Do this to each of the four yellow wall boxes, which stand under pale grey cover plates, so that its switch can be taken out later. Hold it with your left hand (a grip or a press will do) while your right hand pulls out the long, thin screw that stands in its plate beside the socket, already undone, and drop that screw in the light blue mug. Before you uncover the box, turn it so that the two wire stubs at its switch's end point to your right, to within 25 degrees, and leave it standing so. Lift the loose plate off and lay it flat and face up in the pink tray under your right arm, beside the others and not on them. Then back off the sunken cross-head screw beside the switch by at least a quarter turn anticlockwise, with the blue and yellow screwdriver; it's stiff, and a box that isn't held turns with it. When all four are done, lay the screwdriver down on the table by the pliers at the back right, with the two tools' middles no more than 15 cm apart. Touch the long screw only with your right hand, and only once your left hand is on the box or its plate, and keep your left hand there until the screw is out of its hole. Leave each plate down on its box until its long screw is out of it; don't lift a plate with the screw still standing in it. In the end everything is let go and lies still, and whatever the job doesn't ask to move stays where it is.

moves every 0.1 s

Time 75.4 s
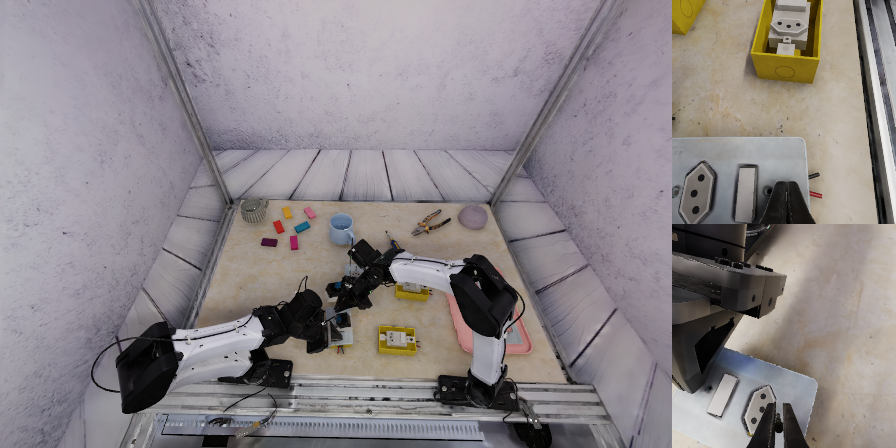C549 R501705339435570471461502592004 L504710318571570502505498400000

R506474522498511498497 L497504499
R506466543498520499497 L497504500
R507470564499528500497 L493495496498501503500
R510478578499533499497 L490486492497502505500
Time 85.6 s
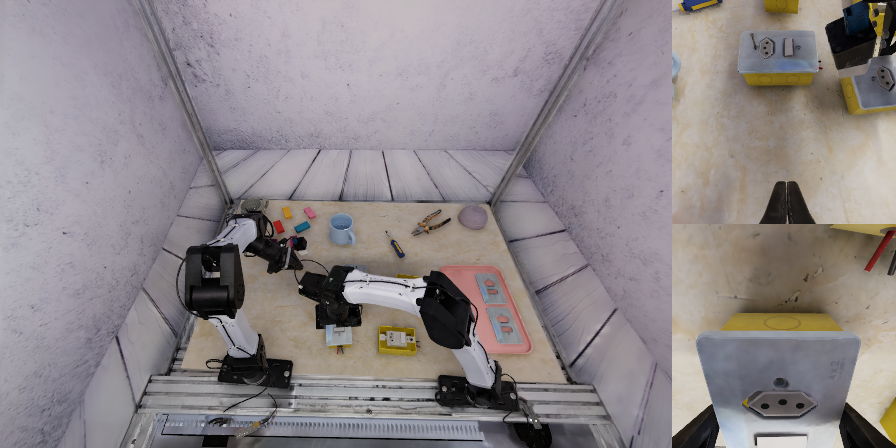C549 R503713328502600499600498507075 L473695368570571494494497400000

R500500500500500500488
R500500500500500500488
R500499500500498500490
R500499500500496500490
R500499500500483500490
R500499500500471500490
R501499500500456500490
R502499500500446500490
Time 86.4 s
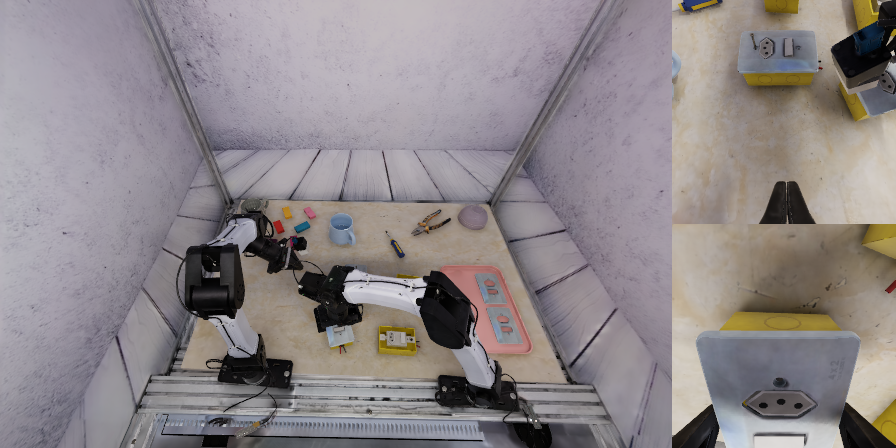C549 R502713329502600499595498531075 L473695368570571494494497400000

R502500499500439500490
R502500499500436499490
R502500499500434499490
R502500499499433499490
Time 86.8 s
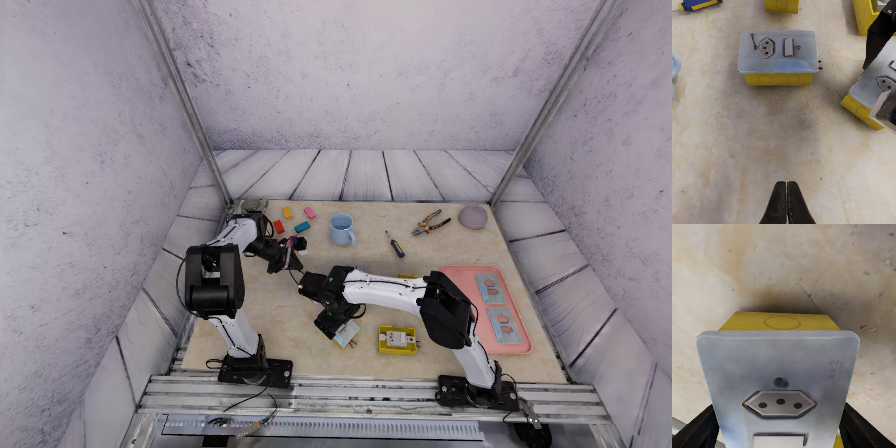C549 R503713330502600501562498578075 L473695368570571494494497400000

R502500499499437500490
R502500498499442500490
R502500498499458500490
R502500498499472500490
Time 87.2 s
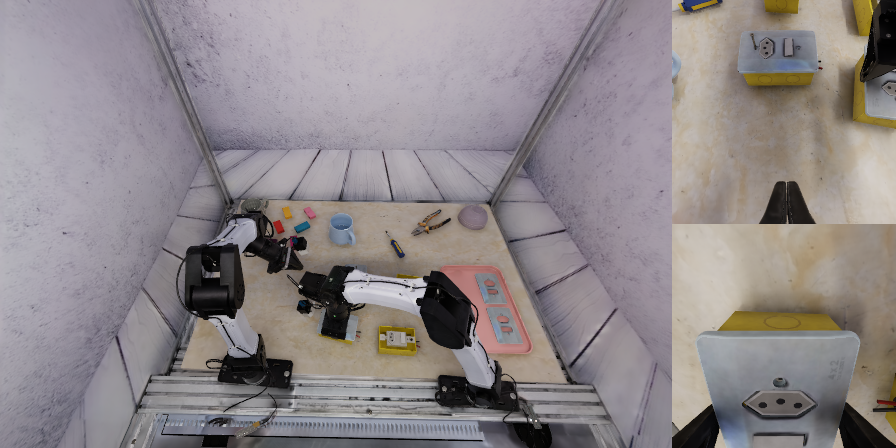C549 R503713330502600502518498598075 L473695368570571494494497400000

R502499498499484500490
R502499498498490500490
R502500498498494500490
R502500498498495500490
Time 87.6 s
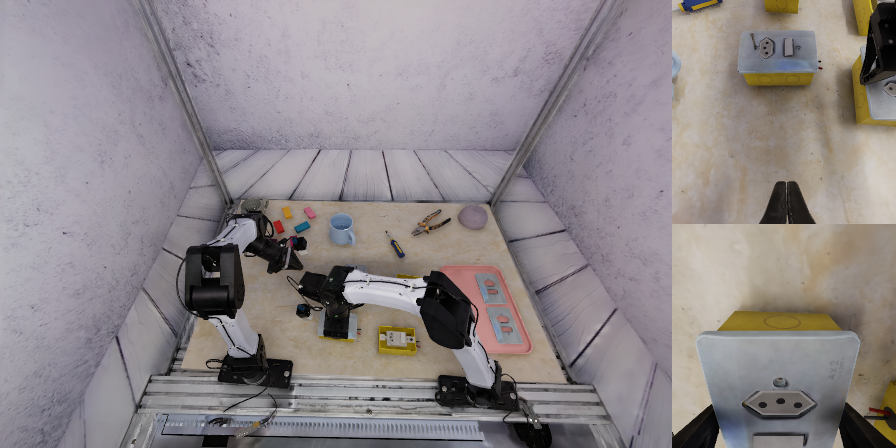C549 R503713331502600502509498600075 L473695368570571494494497400000

R502499498499497500490
R502500498
R502499499
R502500499
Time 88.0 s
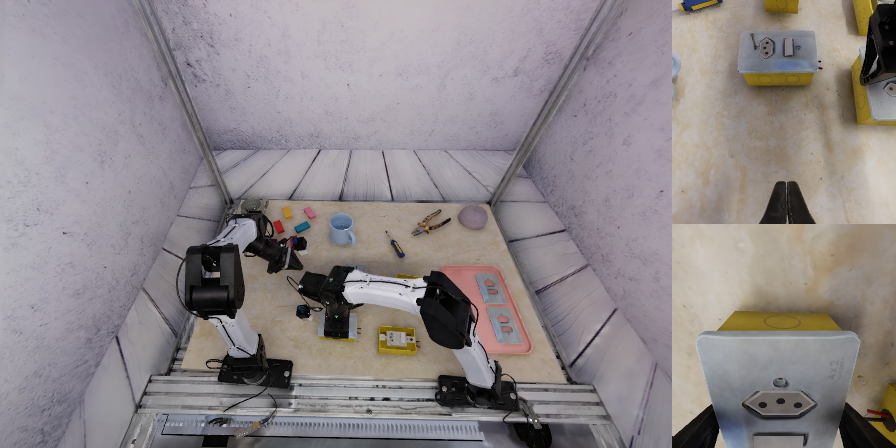C549 R503713331502600502507498600075 L473695368570571494494497400000

R506490497498501498490
R510480495497502496490
R512465496498506497490
R512451499499510499490
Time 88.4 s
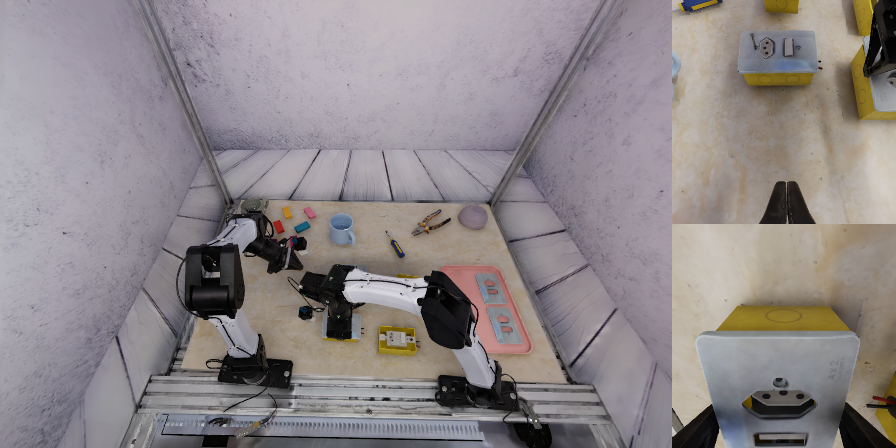C549 R506711329507600499507500600075 L473695368570571494494497400000

R526444504502522504490
R543440508504533508490
R567456509504541507490
R577475510503544506490
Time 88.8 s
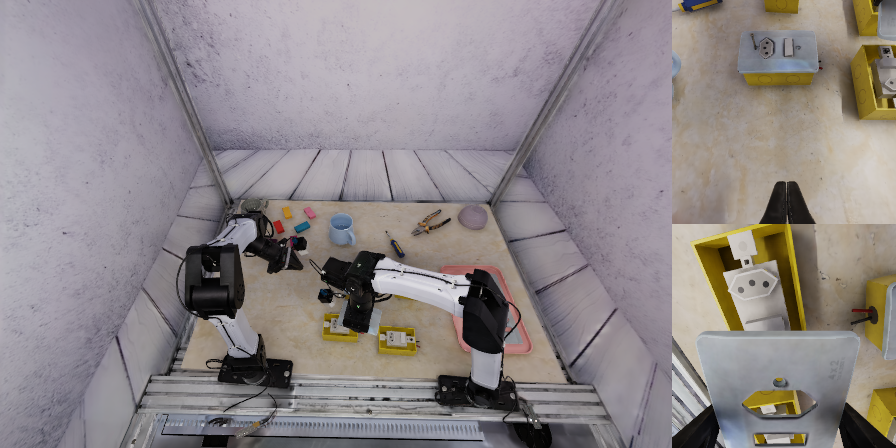C549 R523698330504600500533499594075 L473695368570571494494497400000

R580494508502543503490
R576503508502542503490
R574503510503540504490
R573502511505539504490
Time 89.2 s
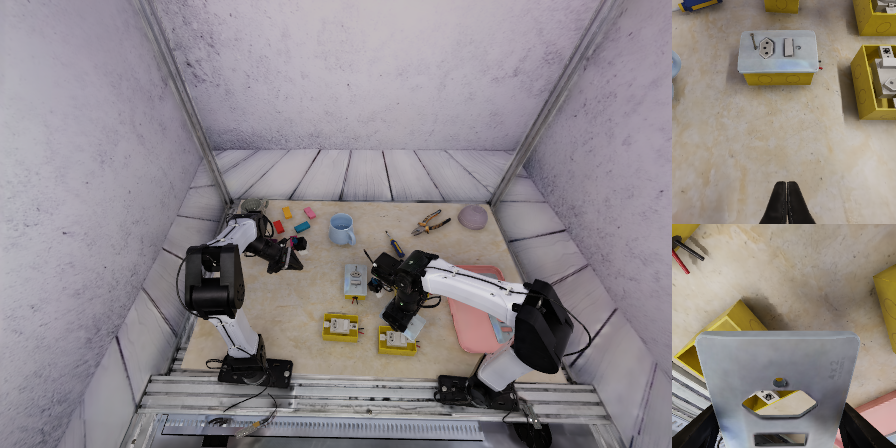C549 R553700329506600496569498573075 L473695368570571494494497400000

R573501511505538504490
R574502511505537504490
R575503513506536503490
R576504515507535502490
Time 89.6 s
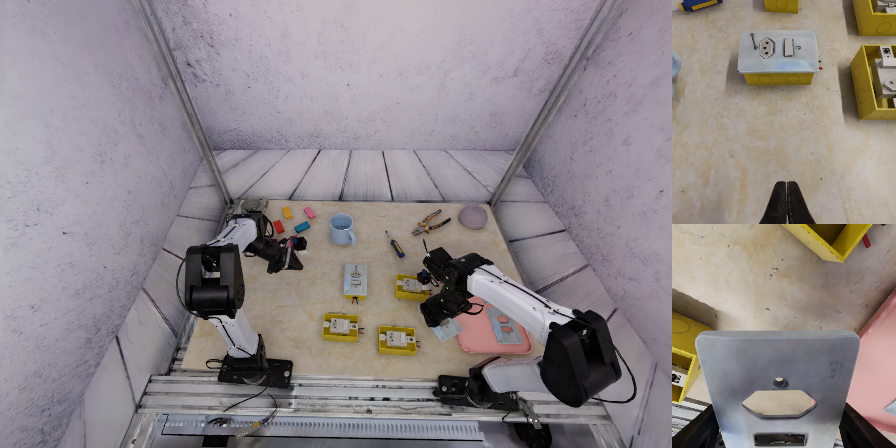C549 R580703329503600495593499537075 L473695368570571494494497400000

R576506518508534502490
R578507522510533501490
R567518521509521500490
R556527520509509498490
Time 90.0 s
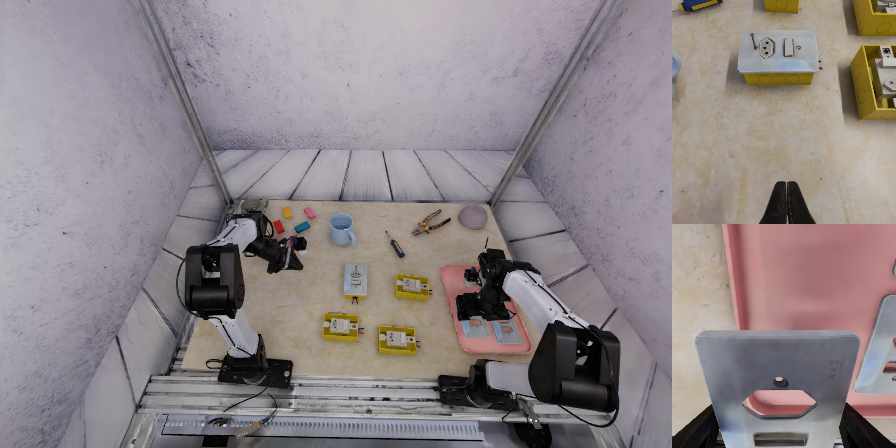C549 R604709331501600497600499500075 L473695368570571494494497400000

R535533516506501498490
R522531515506500498490
R511523513505501498490
R506519509504501499490
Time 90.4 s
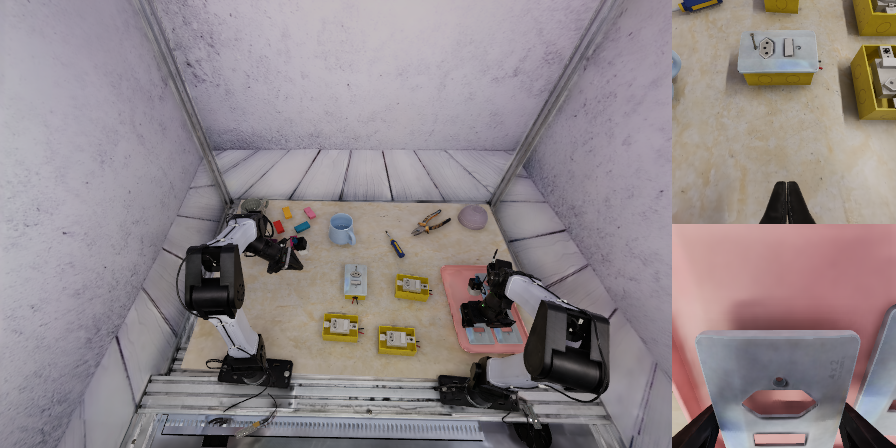C549 R609720330500600495600500500075 L473695368570571494494497400000

R505510509503502499490
R505503510504502499490
R505498512505502498490
R505497511504502498490
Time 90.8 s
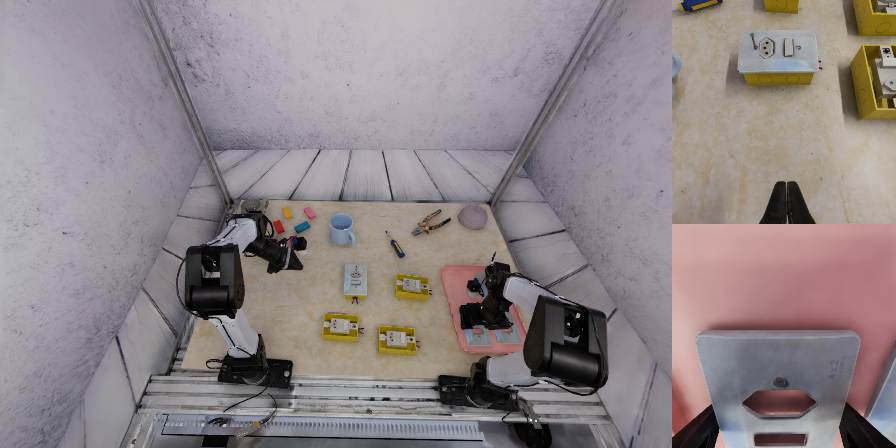C549 R610722330500600496600500500075 L473695368570571494494497400000

R504496509504502498490
R504496509503502499490
R503496508503502499490
R503496507503502499490
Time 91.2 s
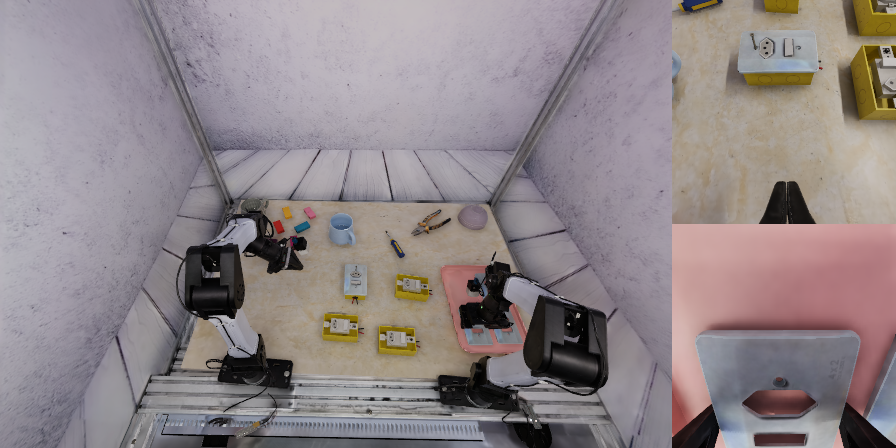C549 R610722330500600497600500500075 L473695368570571494494497400000

R503496507
R503496506
R502497505
R501498502
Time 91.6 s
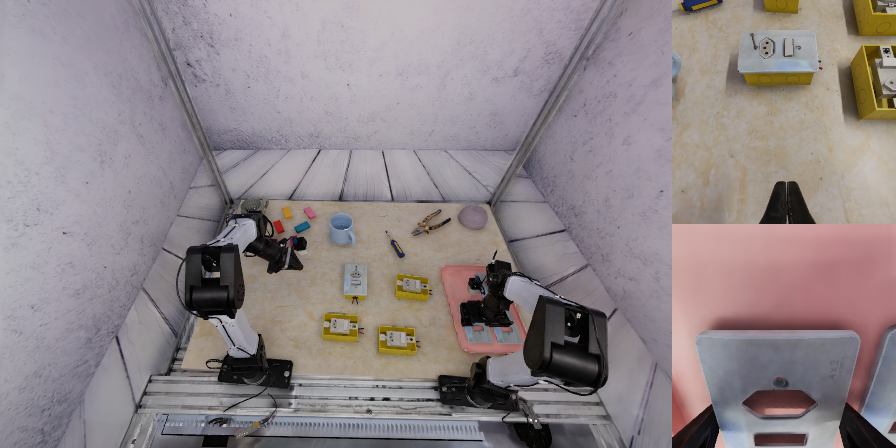C549 R610722332501600498600499498075 L473695368570571494494497400000

hold
hold
hold
hold
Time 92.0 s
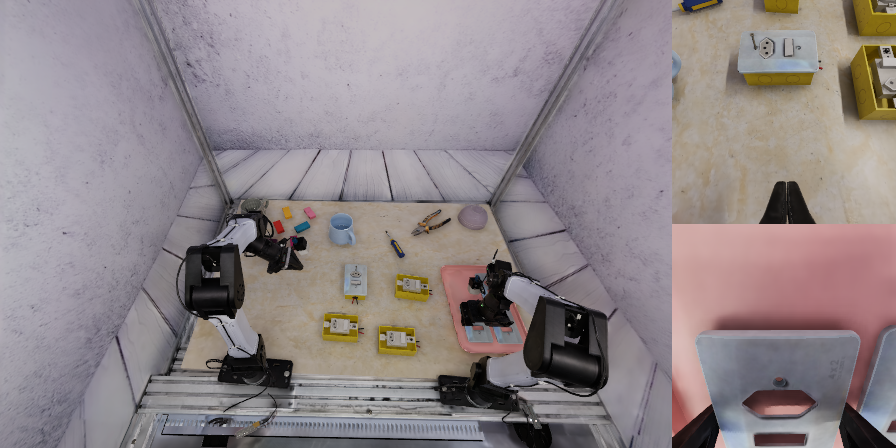C549 R610721332501600499600499498075 L473695368570571494494497400000

hold
hold
R500500499499500500514 L511498499499496501500
R500500499499500500508 L522497500498493501500
R500501499499500500505 L544498490497493501500
